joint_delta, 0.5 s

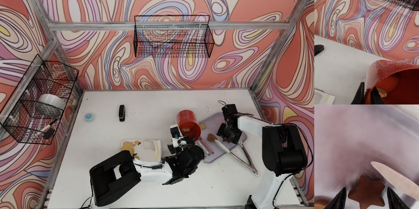R joints 5 109 65 -35 9 37, 373 -300 19, 21 -14 -97, -55 -83 0, 62. L joints -66 108 57 33 -73 -33, 317 -17 193, 99 13 -9, 15 -95 28, 11. Camera -109 71 890, 64 0 -77, -1 -100 -1

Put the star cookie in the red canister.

R503502501499503502481 L500500500500500500490
